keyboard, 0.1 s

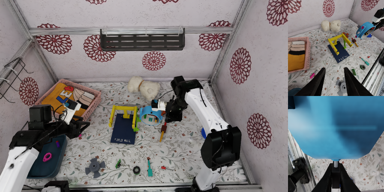R 117 699 441, -30 95 0, 19 6 98, 14. L -274 641 391, 55 57 60, 79 -12 -60, 45. Camera 900, 0 76 65, 100 0 0

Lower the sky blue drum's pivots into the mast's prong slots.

R> a14 r1 w3 q1 l1 x14
